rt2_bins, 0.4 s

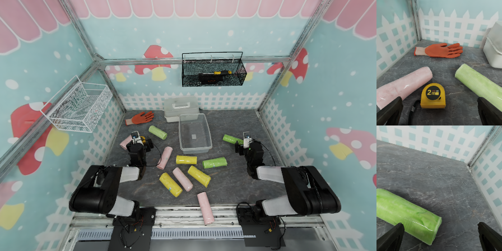R 381 -322 88, 91 -18 -37, -8 -95 29, 94. L 385 335 106, 92 29 -27, 30 -95 2, 94. Camera -53 41 797, 62 0 -78, 0 -100 0

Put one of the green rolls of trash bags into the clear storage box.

0 128 128 128 128 128 128 0 140 112 132 107 148 135 0
